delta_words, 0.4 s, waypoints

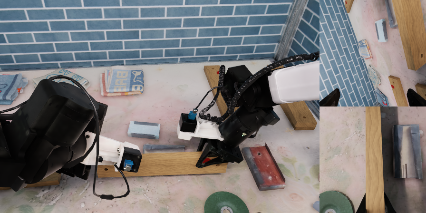R 107 498 382, -55 83 -7, -4 5 100, 18. L -115 379 354, 20 57 80, -26 82 -51, 93. Camera 561, 2 66 75, 100 -3 0

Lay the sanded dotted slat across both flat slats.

R left 23 up 39 away 16 tipnear 15 cw 3 tipleft 6 close 18 L right 51 down 3 away 13 tipaway 3 ccw 3 tipright 4 open 1
